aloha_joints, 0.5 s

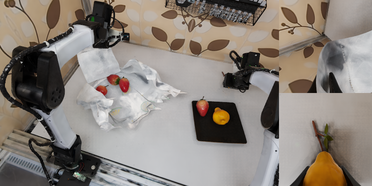R joints 4 135 103 -25 -1 -2, 571 -255 18, 53 6 -84, 11 -99 0, 50. L joints 0 97 83 -28 -24 80, 475 369 227, 68 41 -61, -61 -15 -78, 13. Camera -117 3 710, 57 18 -80, 30 -95 0
[0.000, 1.694, 1.453, -0.488, -0.423, 1.402, 0.14, 0.070, 2.358, 1.798, -0.437, -0.018, -0.031, 0.55]

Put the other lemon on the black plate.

[0.000, 1.694, 1.453, -0.488, -0.423, 1.402, 0.07, 0.042, 2.070, 1.713, -0.651, -0.197, -0.317, 0.48]
